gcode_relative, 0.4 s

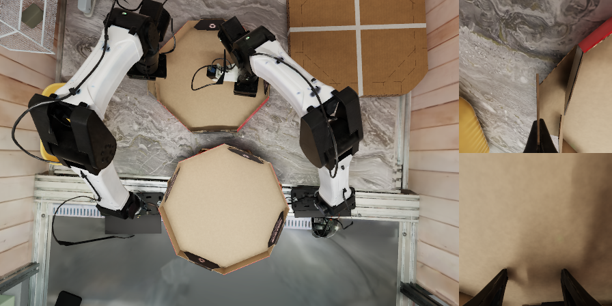R 371 -68 15, -1 -1 -100, 99 -14 0, 60. L 394 232 53, -1 32 -95, 0 -95 -32, 1. Camera 139 -13 739, 2 0 -100, -3 -100 0

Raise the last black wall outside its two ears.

T1 G91 G1 X-0.4 Y0.1 Z-0.1 A0.0 B0.0 C0.0 S60.4
T2 G91 G1 X0.3 Y-3.1 Z-0.8 A-0.1 B0.3 C-0.2 S28.4
